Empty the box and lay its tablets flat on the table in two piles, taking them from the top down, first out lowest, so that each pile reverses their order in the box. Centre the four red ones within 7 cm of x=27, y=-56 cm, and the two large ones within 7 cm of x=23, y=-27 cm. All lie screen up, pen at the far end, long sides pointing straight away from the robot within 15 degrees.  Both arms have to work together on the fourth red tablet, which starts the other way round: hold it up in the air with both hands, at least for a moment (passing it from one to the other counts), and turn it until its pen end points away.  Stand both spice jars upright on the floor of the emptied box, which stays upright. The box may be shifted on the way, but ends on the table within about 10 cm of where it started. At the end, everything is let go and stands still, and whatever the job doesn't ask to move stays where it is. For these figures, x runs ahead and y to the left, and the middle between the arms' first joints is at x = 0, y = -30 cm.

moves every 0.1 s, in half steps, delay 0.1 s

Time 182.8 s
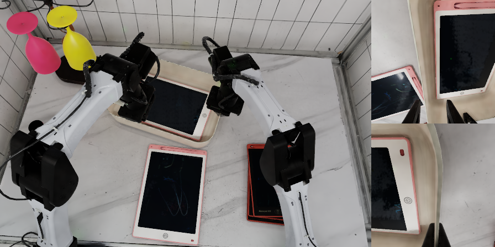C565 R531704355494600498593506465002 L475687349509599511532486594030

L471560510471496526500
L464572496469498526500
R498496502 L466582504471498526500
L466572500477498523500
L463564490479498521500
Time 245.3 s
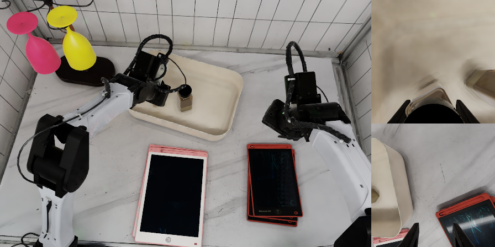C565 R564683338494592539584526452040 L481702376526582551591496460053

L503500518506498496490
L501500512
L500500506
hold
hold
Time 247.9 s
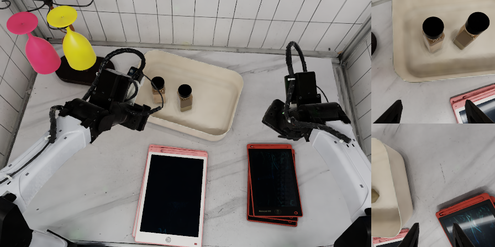C565 R564683338494592539584526452040 L467678346528580554591496460075

L477498445
L479494449
L483492455
L486494461
L486496465
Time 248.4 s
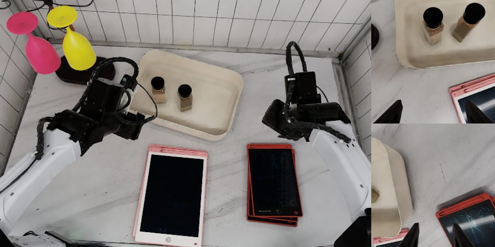C565 R564683338494592539584526452040 L464678340527580554591496460075

L486498465
L488498465
L488496465
L490496471
L491498477
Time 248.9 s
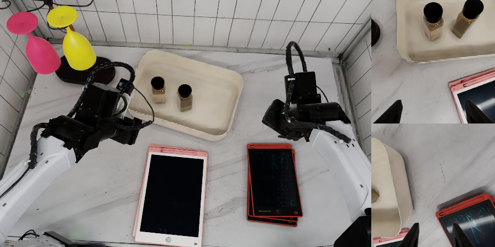C565 R564683338494592539584526452040 L462677336527580554591496460075

L493502480
L493502480
L495502482
L495500482
L495500486
L495500490
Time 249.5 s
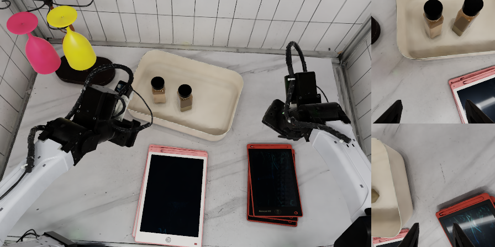C565 R564683338494592539584526452040 L462677335527580553591496460075

L498502496
hold
hold
hold
hold
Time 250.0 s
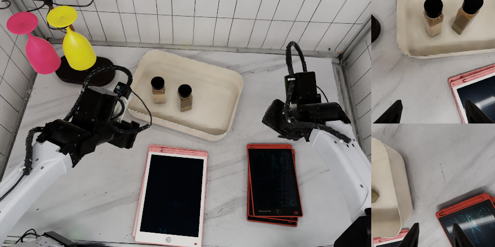C565 R564683338494592539584526452040 L461677334527581553592495460075

hold
hold
hold
hold
hold
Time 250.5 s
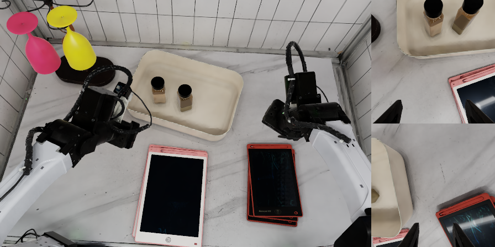C565 R564683338494592539584526452040 L461677334527581553592495460075

hold
hold
hold
hold
hold
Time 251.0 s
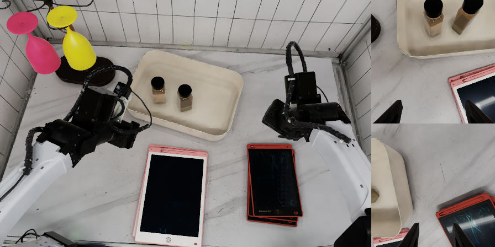C565 R564683338494592539584526452040 L461677334527581553592495460075

done
